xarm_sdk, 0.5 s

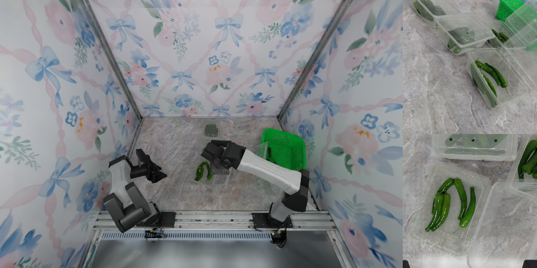R 173 -10 192, 39 8 -92, 1 -100 -9, 34. L 204 281 128, 45 -79 -41, -70 -60 39, 74. Camera -126 59 886, 62 1 -78, 1 -100 -1
right.set_servo_cartesian([173.4, -10.5, 191.9, -174.7, -22.9, -1.5])
right.set_gripper_position(393)
left.set_servo_cartesian([203.6, 281.4, 127.7, 137.0, -55.4, -11.9])
left.set_gripper_position(850)

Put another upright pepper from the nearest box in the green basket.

right.set_servo_cartesian([161.0, 33.7, 168.5, -178.8, -21.8, -3.7])
right.set_gripper_position(389)
left.set_servo_cartesian([203.8, 281.3, 128.0, 136.8, -55.5, -11.8])
